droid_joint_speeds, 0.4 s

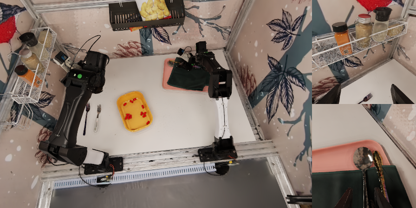R joints 1 147 125 -35 -38 -53, 603 -199 49, 43 62 -65, 87 -48 12, 30. L joints -20 81 98 -74 -67 -56, 310 357 387, 50 80 -32, 85 -53 0, 69. Camera -170 25 945, 47 -3 -88, -10 -99 -2

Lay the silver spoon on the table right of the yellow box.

[0.01, 0.13, 0.04, 0.11, -0.02, 0.02, 0.67, 0.00, 0.00, 0.00, 0.00, 0.00, 0.00, 0.21]
